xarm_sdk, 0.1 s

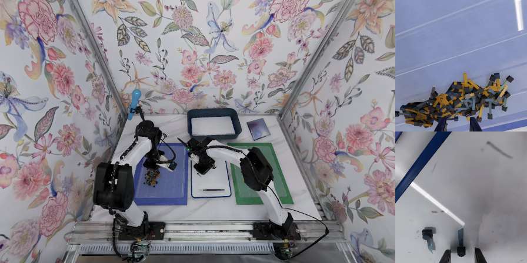R 287 18 23, -1 -3 -100, 72 -70 1, 20. L 278 266 91, 0 0 -100, -94 33 0, 21. Camera -138 65 873, 64 -1 -76, 0 -100 1
right.set_servo_cartesian([286.9, 17.9, 23.0, 179.6, 1.6, 45.9])
right.set_gripper_position(181)
left.set_servo_cartesian([277.7, 265.7, 90.7, -179.9, -0.3, -109.2])
left.set_gripper_position(188)

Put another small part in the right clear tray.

right.set_servo_cartesian([285.5, 18.5, 21.9, 179.8, 1.9, 46.1])
right.set_gripper_position(189)
left.set_servo_cartesian([277.6, 265.8, 90.7, -179.9, -0.2, -109.1])
left.set_gripper_position(191)
